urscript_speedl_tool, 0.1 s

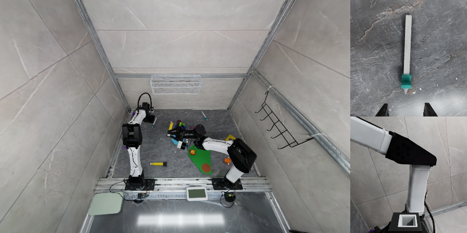R -33 596 361, -98 -18 -8, 16 -96 23, 27. L -227 816 629, 9 95 31, 98 -4 -19, 37. Camera 910, 0 76 65, 100 0 0

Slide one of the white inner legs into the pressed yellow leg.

speedl(in_tool([0.000, 0.000, 0.000, 0.00, 0.00, 0.00]), a=5) # right
rq_move(255) # right
speedl(in_tool([0.015, -0.012, 0.019, 0.04, -0.05, 0.12]), a=5) # left
rq_move(159) # left
